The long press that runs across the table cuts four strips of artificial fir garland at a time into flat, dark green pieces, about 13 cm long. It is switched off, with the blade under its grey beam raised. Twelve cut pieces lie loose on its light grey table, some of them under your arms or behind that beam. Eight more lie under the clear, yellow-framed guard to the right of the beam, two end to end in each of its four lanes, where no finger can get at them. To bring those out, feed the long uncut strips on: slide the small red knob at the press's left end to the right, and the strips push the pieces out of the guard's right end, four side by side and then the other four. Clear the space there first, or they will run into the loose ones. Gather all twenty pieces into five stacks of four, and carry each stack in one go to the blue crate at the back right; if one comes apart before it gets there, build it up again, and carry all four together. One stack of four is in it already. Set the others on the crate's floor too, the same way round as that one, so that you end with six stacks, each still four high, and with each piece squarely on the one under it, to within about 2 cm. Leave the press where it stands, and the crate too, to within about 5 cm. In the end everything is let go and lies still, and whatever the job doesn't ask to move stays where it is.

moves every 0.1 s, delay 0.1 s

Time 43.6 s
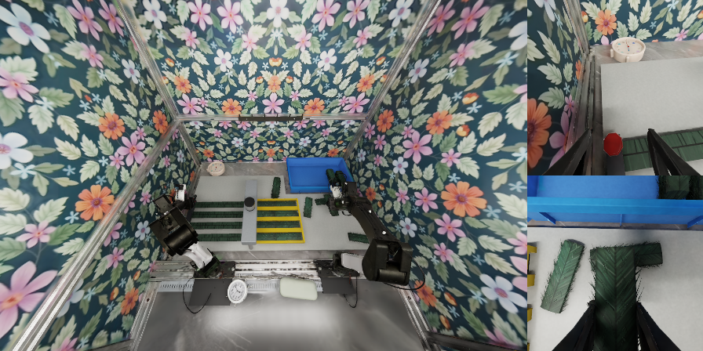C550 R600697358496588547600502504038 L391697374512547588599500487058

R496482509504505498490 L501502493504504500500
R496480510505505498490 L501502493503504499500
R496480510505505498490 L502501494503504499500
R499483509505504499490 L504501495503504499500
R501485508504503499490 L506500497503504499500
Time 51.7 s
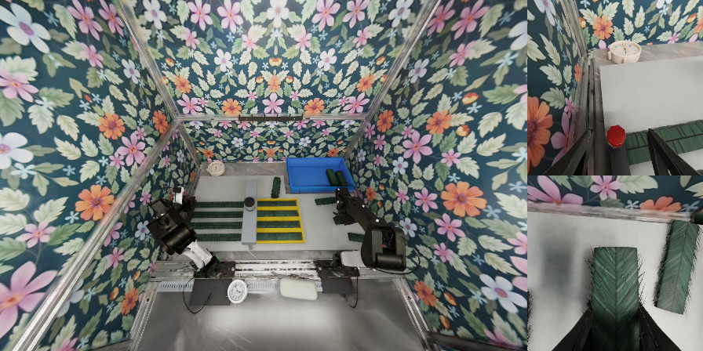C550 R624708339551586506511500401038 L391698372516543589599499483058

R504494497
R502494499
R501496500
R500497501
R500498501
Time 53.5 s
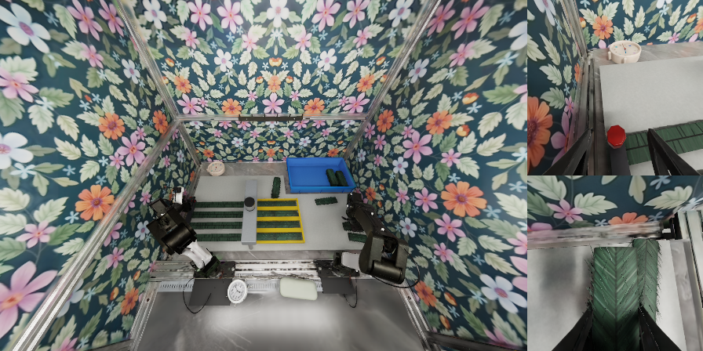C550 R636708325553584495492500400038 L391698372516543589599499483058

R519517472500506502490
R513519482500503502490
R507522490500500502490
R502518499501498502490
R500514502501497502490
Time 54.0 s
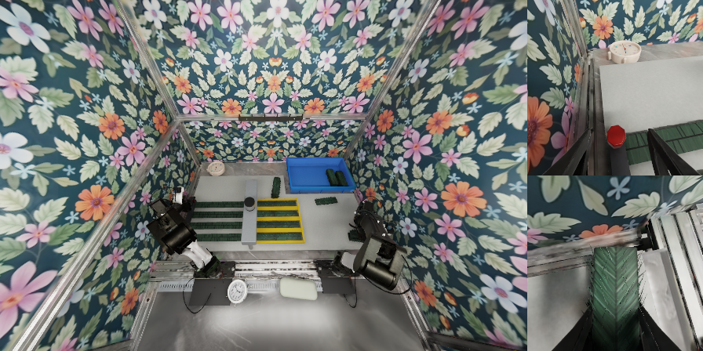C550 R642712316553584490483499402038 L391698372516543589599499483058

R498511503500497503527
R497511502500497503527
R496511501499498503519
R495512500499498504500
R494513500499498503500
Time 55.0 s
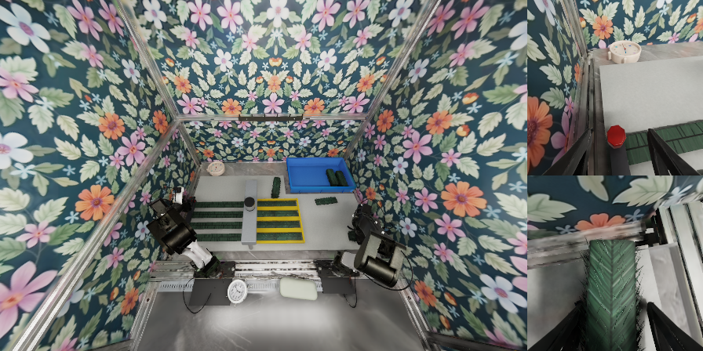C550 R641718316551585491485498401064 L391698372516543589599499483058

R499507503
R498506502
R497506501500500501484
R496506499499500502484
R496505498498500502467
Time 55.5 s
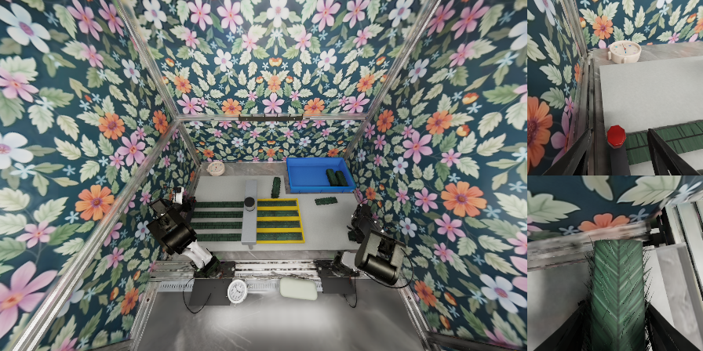C550 R642718317553584493485501401049 L391698372516543589599499483058

R495505497498500502475
R495504497499500502486
R495502497499500503486
R491489502498499503487
R488476506498498503490
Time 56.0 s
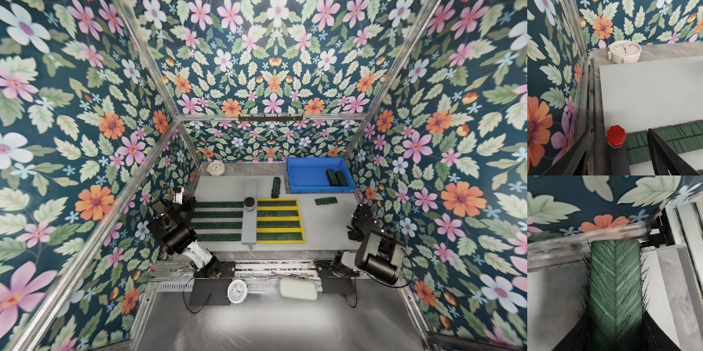C550 R642718317553584492485500401039 L391698372516543589599499483058

R480473516499496502490
R479473525501495500490
R475479529501495499490
R475483529501496498490
R476486529500497498490
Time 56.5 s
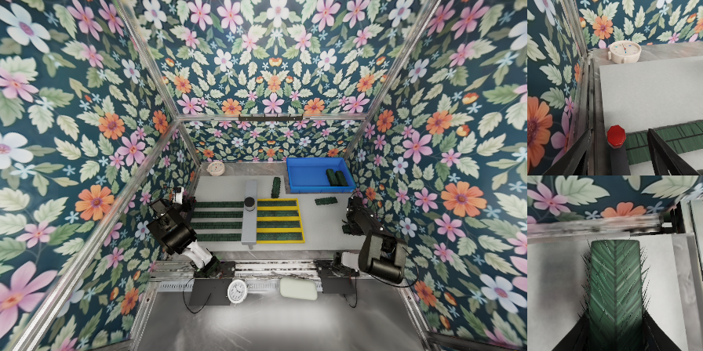C550 R631712328550587497497498400039 L391698372516543589599499483058

R478486529501497497490
R479485530501497496490
R479485531501497496490
R479484531501497496490
R481484530502497496490
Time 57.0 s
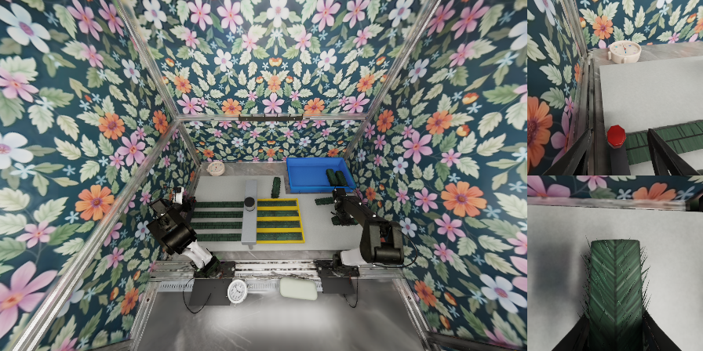C550 R619710341549587501507498400038 L391698372516543589599499483058

R489486520501498496490
R491487517501499496490
R493488515500499495490
R491488517501498495490
R493488515501498496490
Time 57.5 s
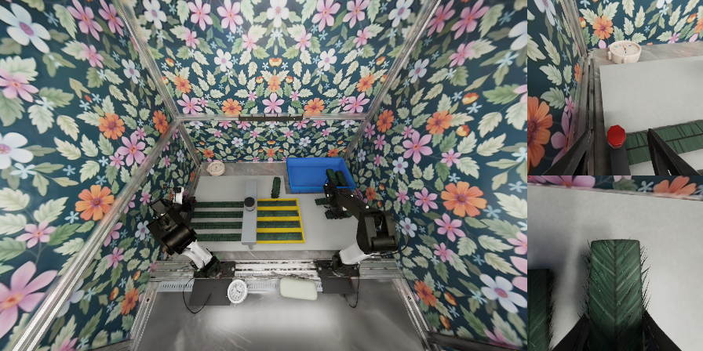C550 R612709349549587504512498401038 L391698372516543589599499483058

R496488512501498496490
R498488511501499496490
R498489510501499496490
R498489509501499496490
R498489509501499496490
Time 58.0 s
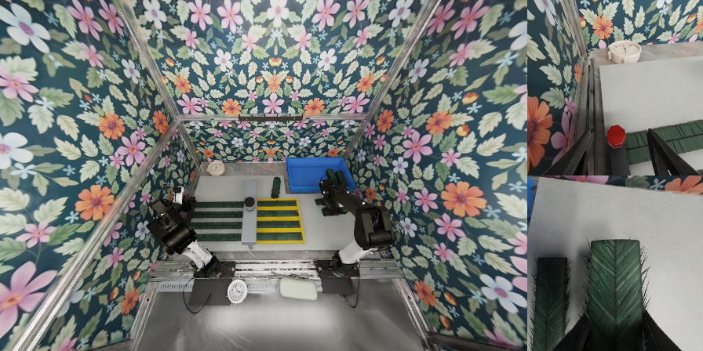C550 R609708353549587506514499401038 L391698372516543589599499483058

R499489509501499496490
R499490508501499496490
R501490506501500496490
R503490504500500496490
R504490503500501496490
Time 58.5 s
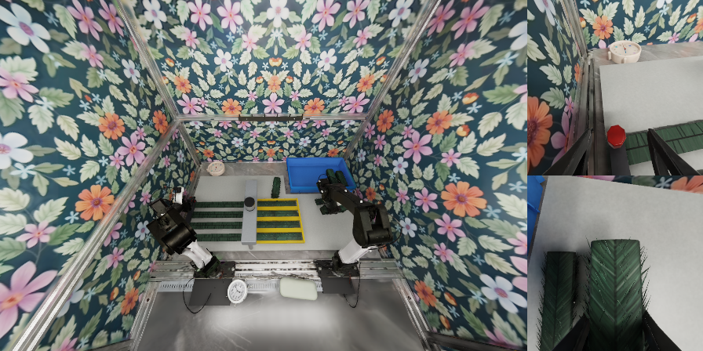C550 R608708355549587507516499401038 L391698372516543589599499483058

R504490502501501496490
R504491502501501496490
R504491502501500496490
R504492502501500496490
R503494502501500497490
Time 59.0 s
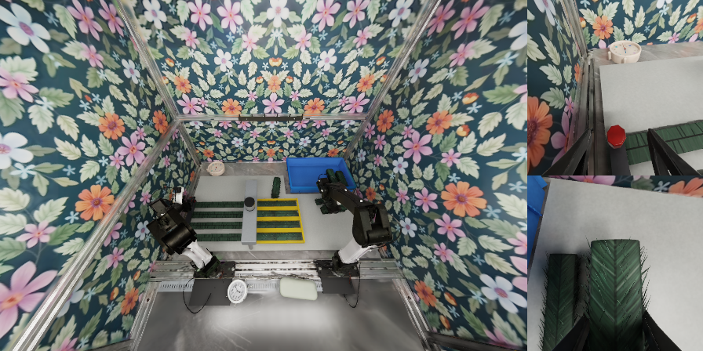C550 R608707355551586507516499401038 L391698372516543589599499483058

R502496500
R501498500
hold
hold
hold
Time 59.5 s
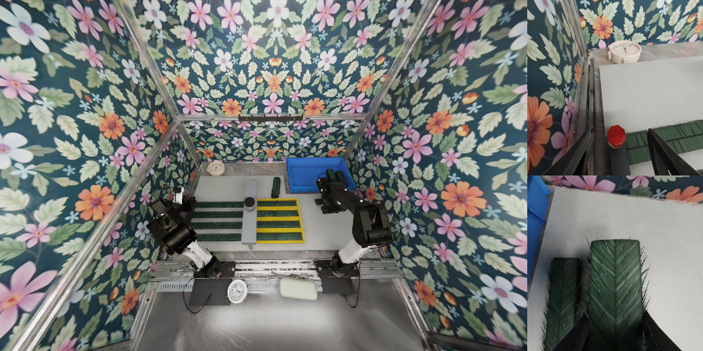C550 R609706355552585507515498401038 L391698372516543589599499483058

R497502512
R495505524
R493510536
R492515539
R493517538
R493516538
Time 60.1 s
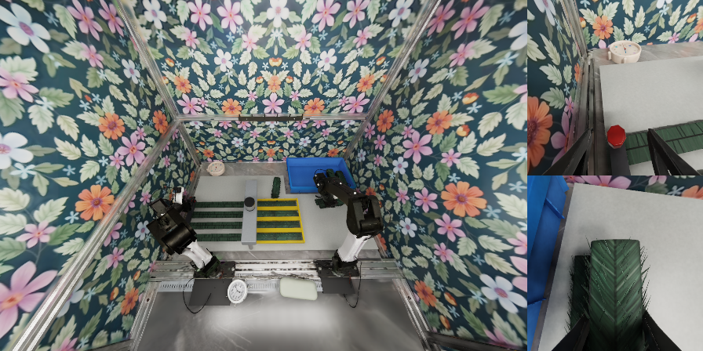C550 R606708368552585507516498401038 L391698372516543589599499483058

R495517529
R496519520
R498516509
R499511506
R500506505501501500527
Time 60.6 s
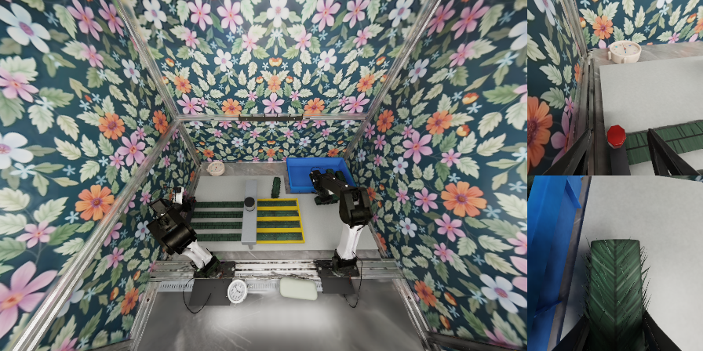C550 R605713375552585506516498401038 L391698372516543589599499483058

R500505505501501500527
R500505504501501500518
R500507503
R500510501
R500511501
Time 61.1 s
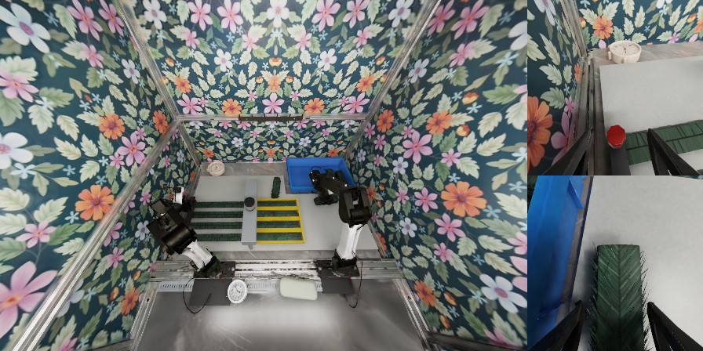C550 R605714376552585507515499401064 L391698372516543589599499483058

R500511500
R500513498
R501515496
R501518495
R501516496 L500508503
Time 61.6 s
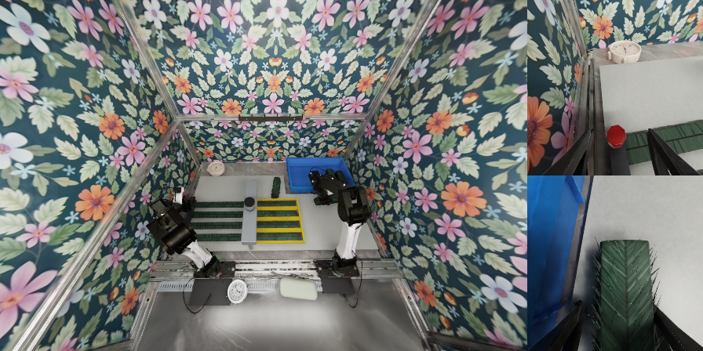C550 R605717377552585508515500401064 L391698372516543589599499483058

R500513496 L500516506
R500511496498500501484 L499524508
R500511494497500501484 L500527510
R500511494497500501468 L500521510
R499510494497500502476 L500515511502500503500
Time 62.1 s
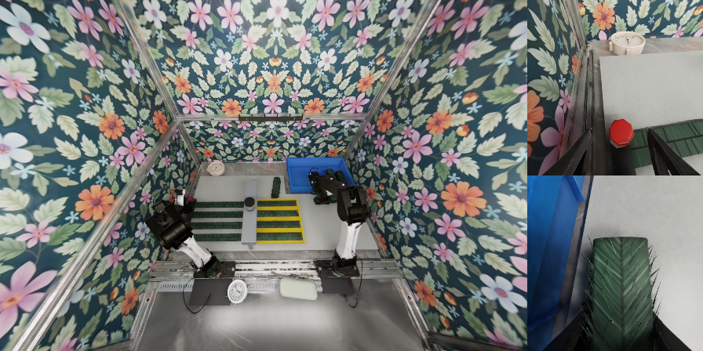C550 R605718378554584509515501401039 L390708373516545588599496484058

R499508493497500502486 L500505509503500504492
R499505493497500502486 L500500507503500504492
R499490493497500502486 L501498505502500503475
R499475493497500502490 L502498504501500502479
R499468494497500502490 L503499504501501501489
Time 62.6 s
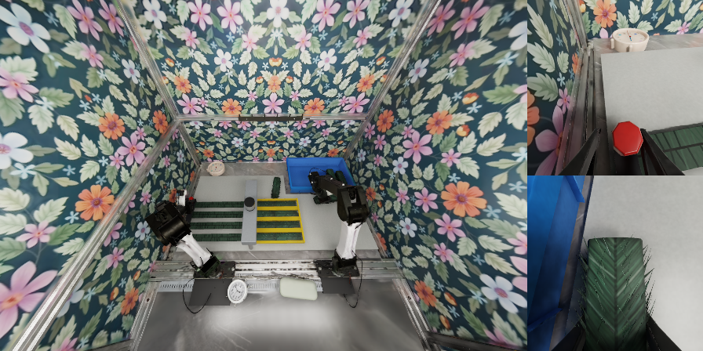C550 R605718377553584507515499401039 L390709375515544589599498484031

R499456497 L501499503501500502481
R500450497 L500499503501500501482
R501448495500499502490 L498499503501499502487
R501452493 L498499503500499501487
R501460494500496501490 L498499503500499501487
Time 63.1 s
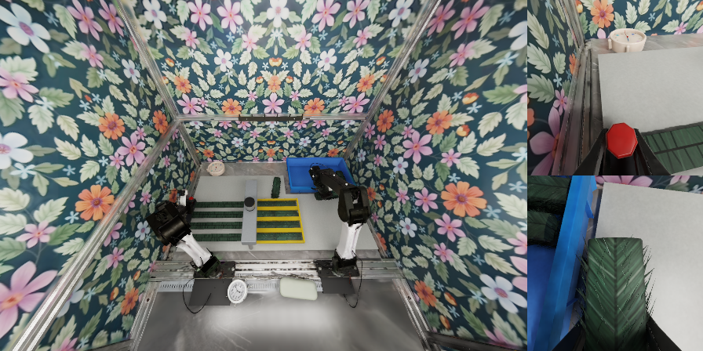C550 R605705379553584507515499401039 L390709375516544589599498483026

R501466496499494501490 L498499503
R502470498499494501490 L499499503
R502471501500494501490 L499499503
R502473501501494502490 L499498503
R502474500501495502490 L499498503
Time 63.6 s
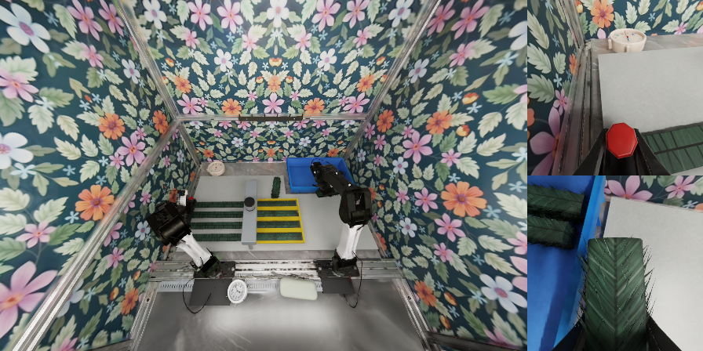C550 R604699380553584509521497402039 L390709375516544589599498483026

R503475499502495502490 L499498503
R503473501502496502490 L499498503
R503474500502496502490 L499498503
R502476500503497502490 L499498503
R502481498502498502490 L499498503
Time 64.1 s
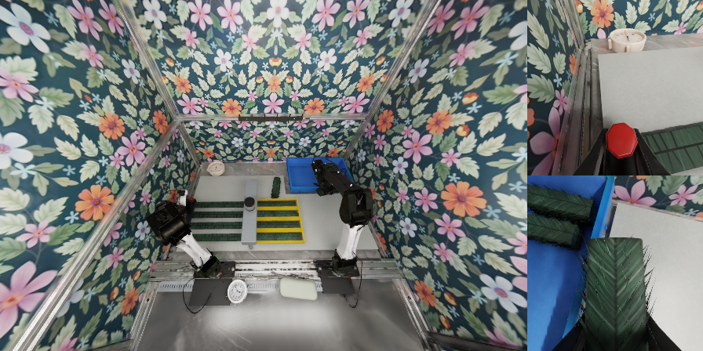C550 R605696381552585510525496403039 L390709375516544589599498483026

R501482496502499502490 L499498503
R501482497503499502490 L499498503
R502482497503499502490 L499498503
R502483498503500501490 L499498503
R501489499 L499498503
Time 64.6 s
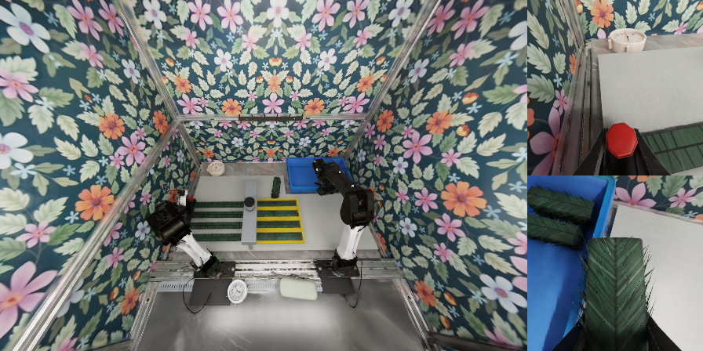C550 R605693380551585512526498403039 L390709375516544589599499483026

R500496500 L499498503
R499503499 L499498503
R499503499 L499498503
R500503500 L499498503
R500503500 L499498503
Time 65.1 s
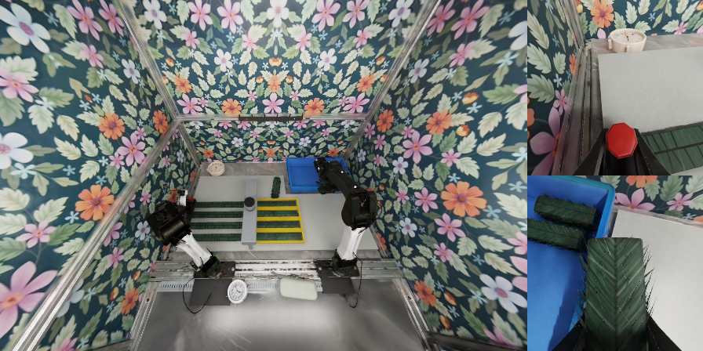C550 R605691380551585513526499403039 L390709375516544589599499483026

R499503500 L499498503
R499503500 L499498503
R500503500 L499498503
R500503500 L499498503
R500503500 L499498503
R501503509500493500490 L499498503
R503503518500486500490 L499498503
R504503528500478500490 L506498503
R506502533500474500490 L513498503
R506502537501472500490 L520498503
R505502539501470500490 L527499503
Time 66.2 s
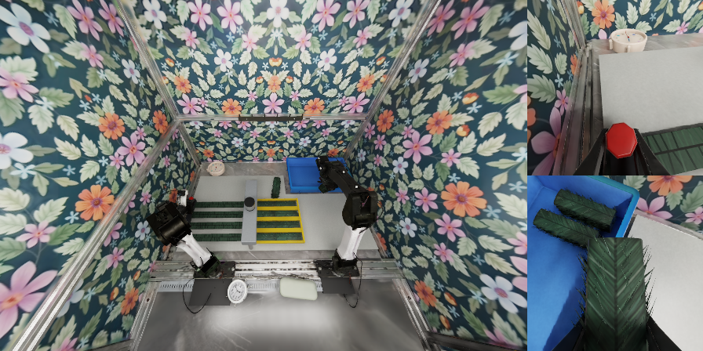C550 R607691388547586522546498411038 L392709375514543589599500485025

R503503540501469500490 L530499503
R502504541501469500490 L532499503
R502504542501469500490 L532499503
R501504544501468500490 L532498503
R501500547503468501490 L532498503
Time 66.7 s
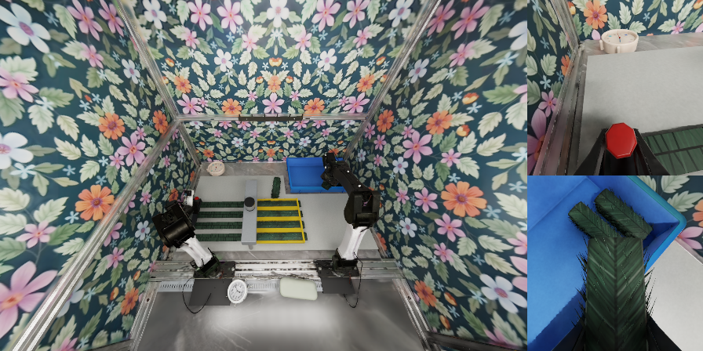C550 R610693398536587534573496432038 L401709375513543589599501485025

R501497548504468501490 L533499503
R500498548505468501490 L533498503
R500500547504468501490 L532498503
R499507545504468501490 L532499503
R499512545504467501490 L532498503
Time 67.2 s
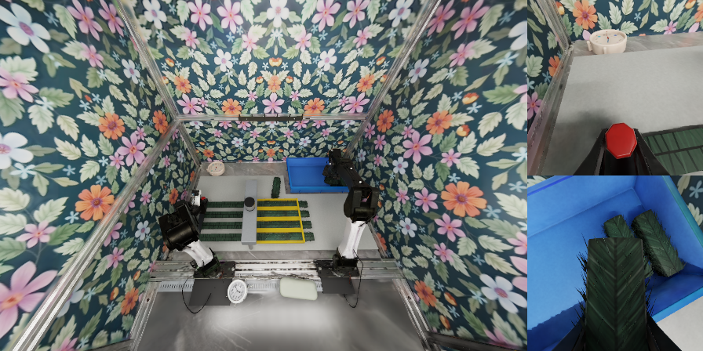C550 R612694411520588543592498462038 L411709375512544589599501486025

R499522542504469501490 L532498503
R498528541505470501490 L532498503
R498534536506474501490 L533498503
R497536533506477502490 L532498503
R497534528507484501490 L532498503
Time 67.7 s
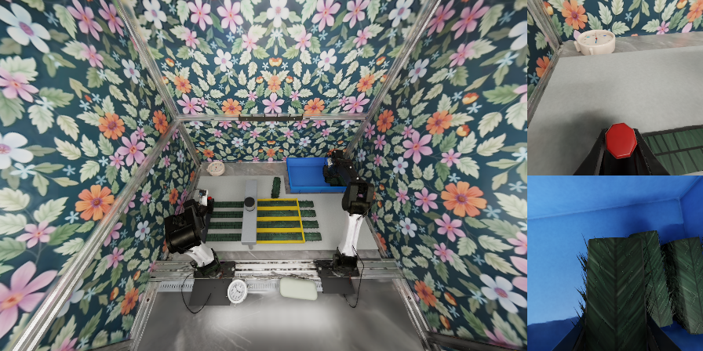C550 R613708420505589545600499491038 L421709375512544589599501486025

R496532523507489501490 L531498503
R496521519508493501490 L524498503
R497519515507495502490 L524498503
R497520513506496502490 L525498503
R498517512505497502490 L522498503
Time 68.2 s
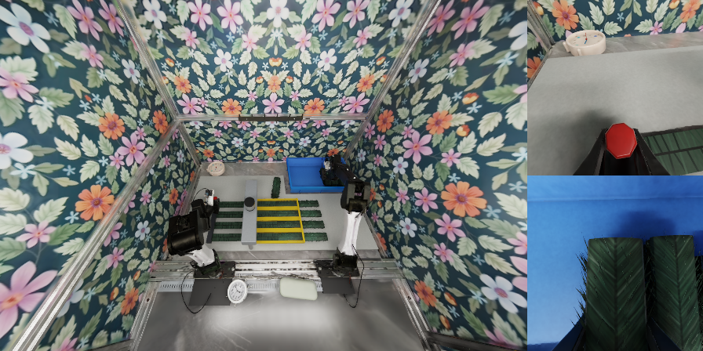C550 R613717424501588547600499499038 L429709375512544589599501486025

R498516510504498502490 L521498503
R498511509504498502490 L520498503
R498508509504498502490 L518498503
R498508508504498502490 L513499503
R498509508504498502490 L509499503
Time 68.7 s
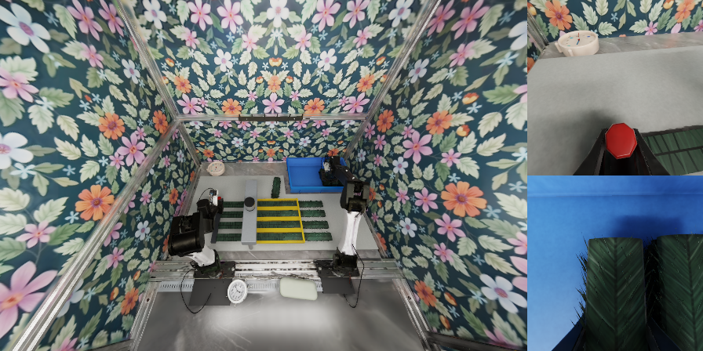C550 R613719424501588548600499499038 L434709375512544589599501487025

R498509507503498502490 L508499503
R498508507503498502490 L508498503500503499490
R498507508503498502514 L504498503
R498508508503498502510 L501498503
R498508508503498502507 L499498502500503499490
